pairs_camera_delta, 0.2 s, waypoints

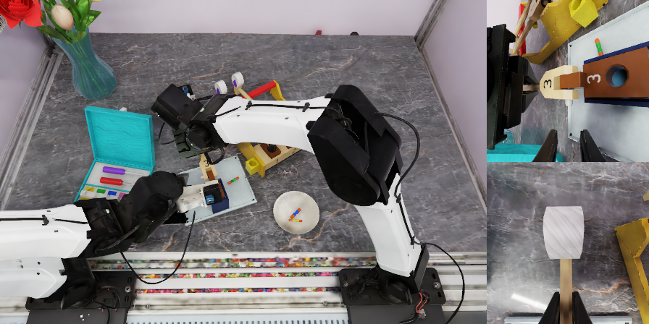R -108 -50 785, -19 2 98, 94 -29 18, 9. L -126 45 718, 29 -34 89, 21 94 28, 21. Camera 709, 1 -51 -86

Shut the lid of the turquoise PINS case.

R: grip=-9 | L: position x=-21 y=+32 z=+3 rotation rx=-13.4 ry=-1.2 rz=+4.6 grip=+1
